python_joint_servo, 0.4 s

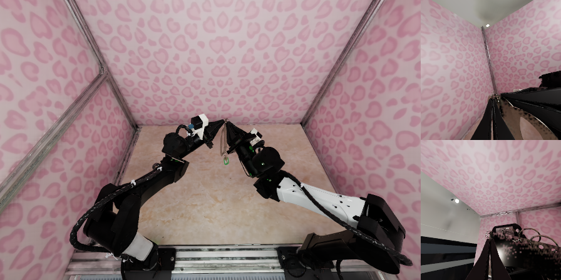R joints 45 85 56 48 17 106, 363 -9 389, 85 44 30, 8 46 -89, 2. L joints -25 93 58 60 35 -3, 379 21 386, 43 -83 35, -84 -51 -19, 2. Camera -49 60 800, 64 0 -77, -1 -100 -1
right.servo_j([0.790, 1.489, 0.974, 0.840, 0.301, 1.855])
right.gripper.move(0.002)
left.servo_j([-0.435, 1.618, 1.017, 1.039, 0.609, -0.053])
left.gripper.move(0.002)

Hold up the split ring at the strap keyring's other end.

right.servo_j([0.795, 1.491, 0.978, 0.844, 0.300, 1.918])
right.gripper.move(0.000)
left.servo_j([-0.434, 1.677, 0.991, 1.268, 0.598, -0.137])
left.gripper.move(0.000)
